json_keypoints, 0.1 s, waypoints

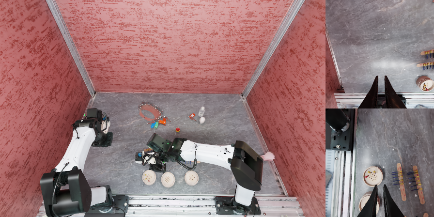R 151 104 94, -5 49 -87, 100 3 -4, 12. L 253 336 134, 21 0 -98, -1 -100 0, 13. Camera -124 56 882, 63 -1 -77, 1 -100 1
{"right": {"points": [157.6, 45.3, 198.7, 135.3, 103.5, 94.9, 167.4, 104.4, 93.5]}, "left": {"points": [227.9, 336.4, 251.5, 253.0, 320.0, 134.2, 253.4, 352.6, 134.3]}}

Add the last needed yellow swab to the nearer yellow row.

{"right": {"points": [156.9, 55.1, 190.2, 115.4, 123.3, 99.1, 147.0, 134.5, 99.2]}, "left": {"points": [227.4, 335.3, 251.5, 252.9, 318.6, 134.2, 253.4, 352.2, 134.3]}}
